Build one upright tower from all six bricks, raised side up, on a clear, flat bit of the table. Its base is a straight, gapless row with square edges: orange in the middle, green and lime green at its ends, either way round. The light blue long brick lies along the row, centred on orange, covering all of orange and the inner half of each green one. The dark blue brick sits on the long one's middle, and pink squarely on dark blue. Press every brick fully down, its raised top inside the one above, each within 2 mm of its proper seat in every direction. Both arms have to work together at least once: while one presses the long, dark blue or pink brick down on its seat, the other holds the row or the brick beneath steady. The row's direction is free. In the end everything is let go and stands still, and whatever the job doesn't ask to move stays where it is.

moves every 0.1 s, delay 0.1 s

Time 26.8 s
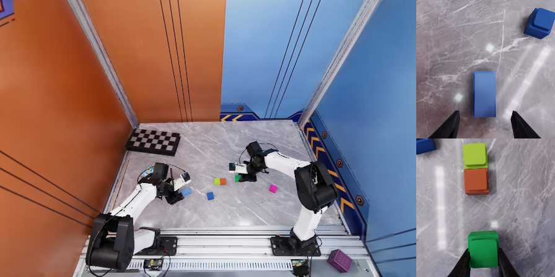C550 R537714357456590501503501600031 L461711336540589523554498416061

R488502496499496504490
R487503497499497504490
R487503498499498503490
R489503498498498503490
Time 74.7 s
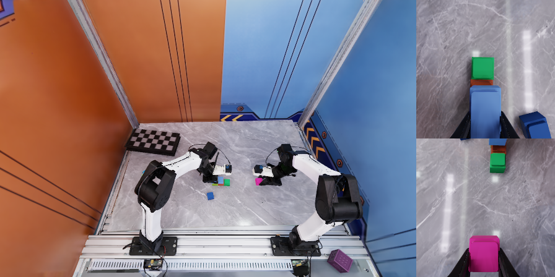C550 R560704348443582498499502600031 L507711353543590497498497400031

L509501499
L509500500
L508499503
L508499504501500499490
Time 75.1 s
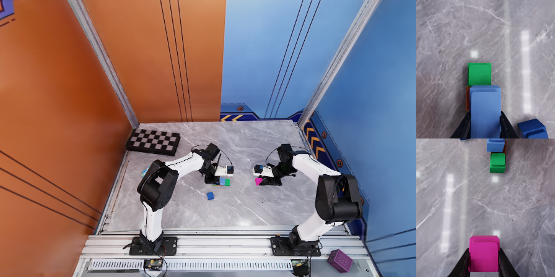C550 R560704348443582498499502600031 L510712353543590496498496400031

L508500505502500499490
L506500504
L505499504
L503499504
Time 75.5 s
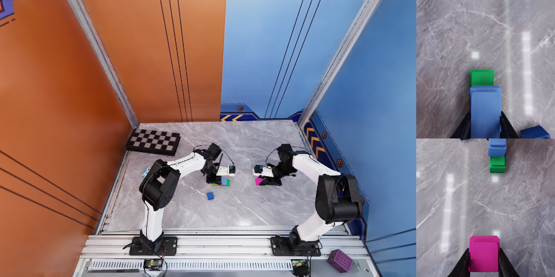C550 R560704348443582498499502600031 L512713353543590496498497400031

L502498503
L501499502
L501499502
L501499502
L501499502
hold
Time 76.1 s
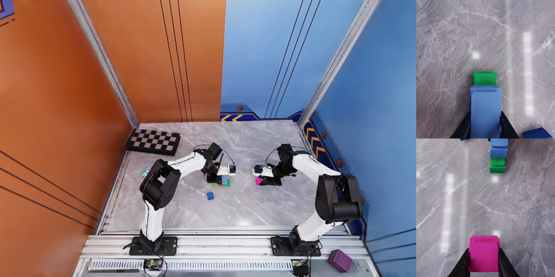C550 R560704348443582498499502600031 L512712354544590497498498400031

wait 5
L500499501
L501499501501500500490
hold
hold
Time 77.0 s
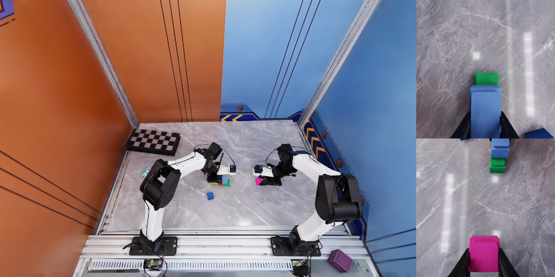C550 R560704348443582498499502600031 L513712355544590498498498400031

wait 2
L499500498
L498501497499500500490
L496502495498499501490
L495502493497499502490
L495502494497500502490
L496502494498500501490
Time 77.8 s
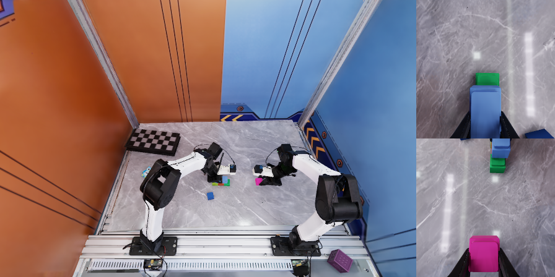C550 R560704348443582498499502600031 L513712355544590498498498400031

L497501496
L499500498500500500490
L499500499
L500500499
hold
hold
hold
hold
hold
L499500500
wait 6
L499501500
L498502500
L498504500
L498505499
L498507499499500501490
L498508498
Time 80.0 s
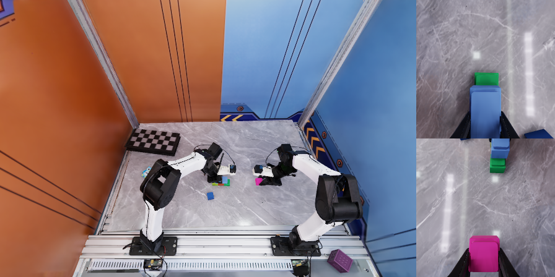C550 R560704348443582498499502600031 L513713355543590498498498400031

L497509498498500502490
L496511497498500503490
L494513496497499504490
L492514496497499505490
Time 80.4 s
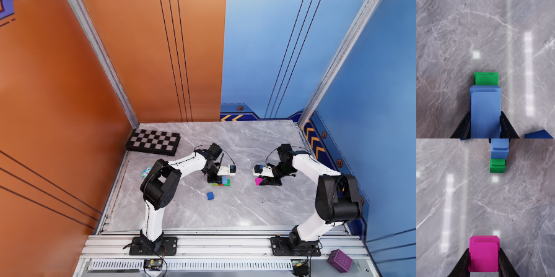C550 R560704348443582498499502600031 L513713355543590498498498400031

L492514496497499505490
L491517494496499506490
L489519493495499506490
L489519493495499507490
L489519493495499507490
L489519493495499507490
L488519493495499507490
L488519493495499507490
L490517493496499506490
L491515493496500505490
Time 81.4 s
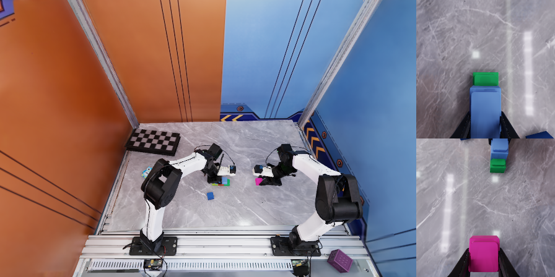C550 R560704348443582498499502600031 L513714355543590497499497400031

L491514493496500505490
L491514493496499505490
L491514493496499505490
L491514493496499505490
L491514493496500505490
L491515493496500505490
L491514493496500505490
L491514493496500505490
L492514493496500505490
L492513493497500505490
L493512494497500505490
L494509496498500503490
L496505498
L496504499499499502532
L497503499499500502532
L499500499500500500522
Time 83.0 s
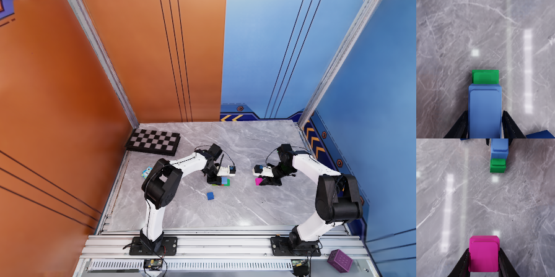C550 R560704348443582498499502600031 L511717354539592496499496400051

L504490502502500497500
L503484504503500495500
L499481505503500495500
L490475504503501495500
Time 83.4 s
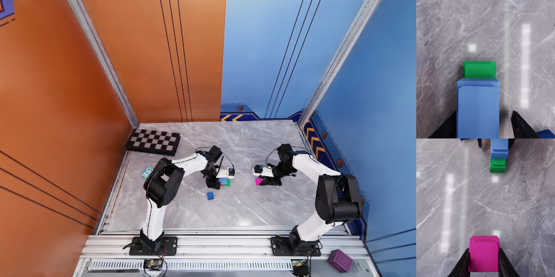C550 R560704348443582498499502600031 L509719353536593493500493400062

L481467505504501494500
L477455505505501493500
L479444504505501493500
L488437499506500492500
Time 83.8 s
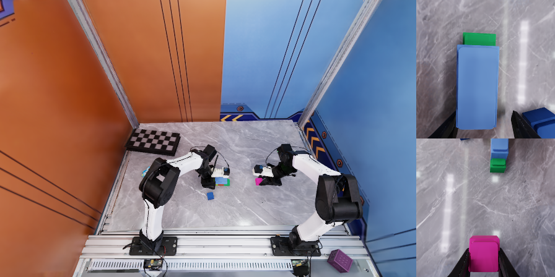C550 R560704348443582498499502600031 L502717353534594492502491400062

L493436493505499492500
L495442486506497491500
L493449480506494491500
L489462472505490491500
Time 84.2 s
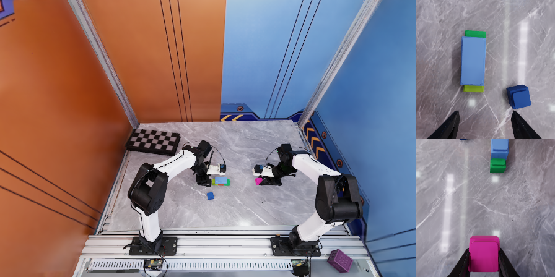C550 R560704348443582498499502600031 L497703349536593496504494400062

L486473467504488491500
L488482469505487491500
L491486474507487490500
L501494487509489490500
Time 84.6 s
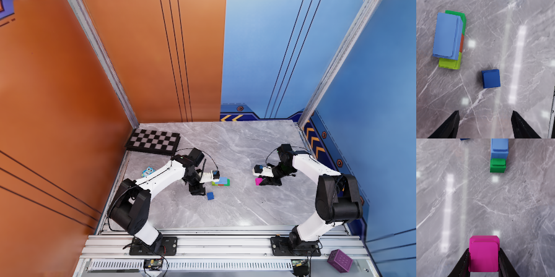C550 R560704348443582498499502600031 L488703335537593498516492402062

L510500497509492491500
L515499506509495491500
L518497511509497491500
L519495514509498491500
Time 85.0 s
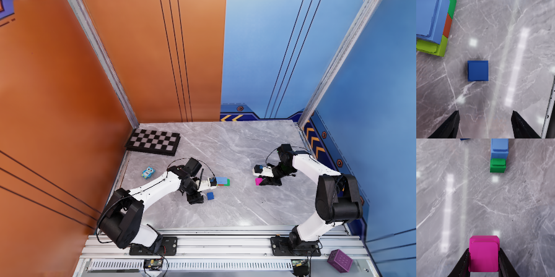C550 R560704348443582498499502600031 L487708331537593501522493403062

L519495513508500492500
L517497511507500492500
L515496510507500493500
L515494509506500493500
